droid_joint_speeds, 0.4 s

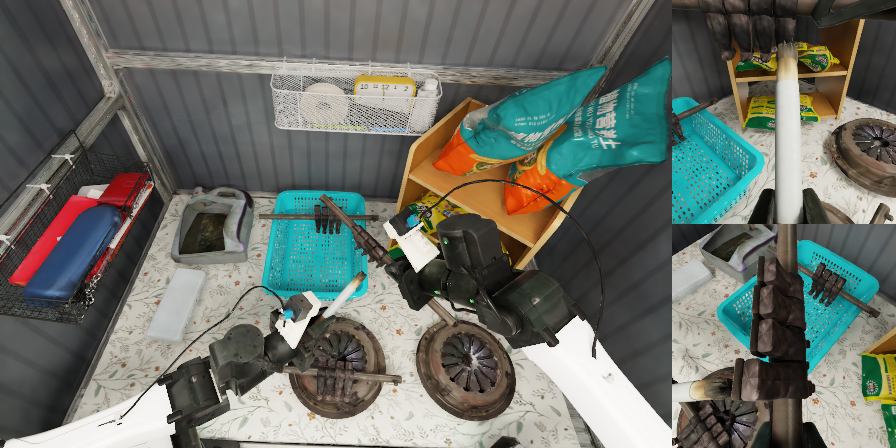R joints 36 75 90 -54 -5 -5, 281 -79 344, 55 53 -65, 69 -72 0, 16. L joints -56 50 33 7 -10 0, 214 40 265, 68 -71 -19, -72 -69 0, 14. Camera -47 17 871, 62 2 -78, 6 -100 2

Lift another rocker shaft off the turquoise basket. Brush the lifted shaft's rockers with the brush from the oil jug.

[0.00, 0.00, 0.00, 0.00, 0.00, 0.00, 1.00, 0.05, 0.18, 0.17, 0.01, 0.05, 0.01, 1.00]
